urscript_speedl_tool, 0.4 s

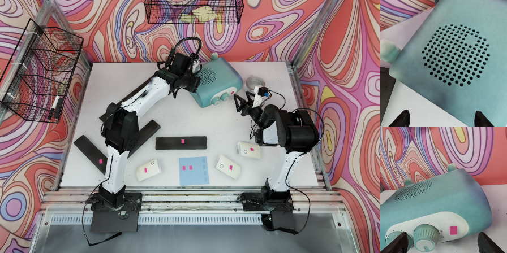R 227 822 586, -47 3 88, 84 32 43, 70. L 1 786 642, 36 74 57, 86 -2 -51, 62. Camera 945, -1 89 46, 100 1 0

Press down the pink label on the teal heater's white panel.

speedl(in_tool([0.010, -0.004, -0.017, 0.01, 0.02, 0.00]), a=5) # right
rq_move(62) # right
speedl(in_tool([-0.026, -0.062, -0.066, 0.08, -0.10, -0.08]), a=5) # left
rq_move(62) # left
